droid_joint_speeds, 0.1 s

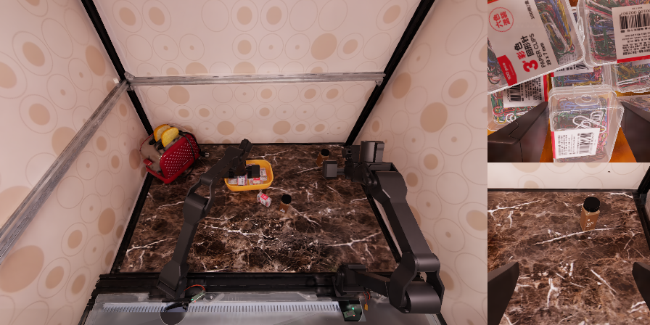R joints -1 70 74 -45 0 -1, 350 -312 285, 76 -2 -65, -1 -100 1, 86. L joints -27 138 122 -59 -1 -24, 474 64 48, 24 -10 -96, -6 -99 9, 47. Camera -124 55 876, 64 0 -77, -1 -100 -1

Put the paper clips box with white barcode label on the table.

[0.00, 0.00, 0.00, 0.00, 0.00, 0.00, 0.00, -0.01, -0.01, -0.01, -0.02, -0.03, -0.01, 0.61]
